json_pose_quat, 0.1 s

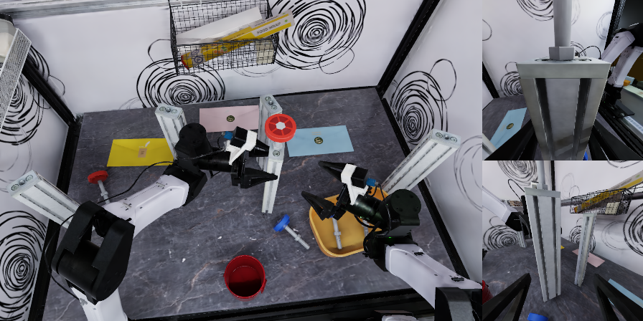R 324 -165 230, 54 84 3, 84 -54 0, 89. L 345 -63 271, -14 -99 2, -99 14 0, 61. Camera 15 4 865, 50 1 -87, -1 -100 -1
{"right": {"position": [0.324, -0.165, 0.230], "rotation": [0.345, -0.610, -0.336, -0.629], "gripper": 0.089}, "left": {"position": [0.345, -0.063, 0.271], "rotation": [0.541, 0.459, -0.528, 0.466], "gripper": 0.061}}

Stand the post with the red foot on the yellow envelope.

{"right": {"position": [0.323, -0.165, 0.229], "rotation": [0.345, -0.611, -0.336, -0.629]}, "left": {"position": [0.347, -0.061, 0.269], "rotation": [0.537, 0.464, -0.525, 0.470], "gripper": 0.039}}
